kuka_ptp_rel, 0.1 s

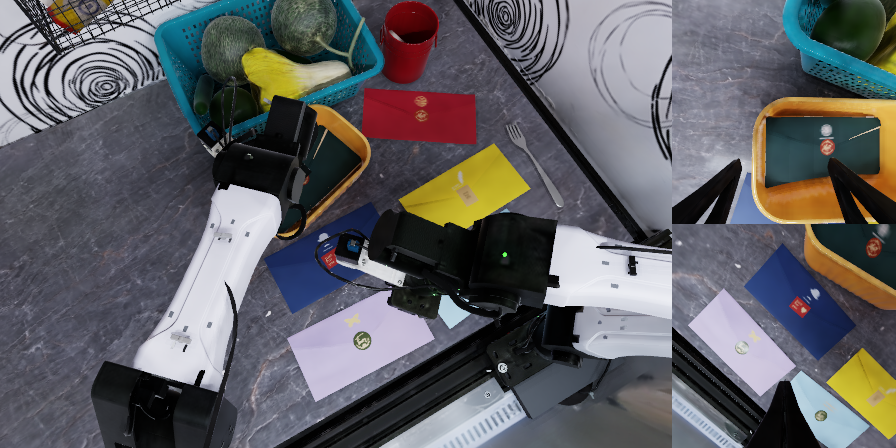R joints 45 72 51 -50 0 0, 193 -115 124, 23 23 -95, 70 -71 0, 0. L joints -44 135 121 -62 -22 -60, 420 -5 104, 43 10 -90, 32 -94 5, 91. Camera 138 11 743, 26 -14 -96, -48 -88 0

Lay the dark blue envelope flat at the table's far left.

L: PTP_REL {A1 -0.10, A2 0.17, A3 0.26, A4 -0.29, A5 -0.18, A6 -0.06}
L: GRIP(92.8)
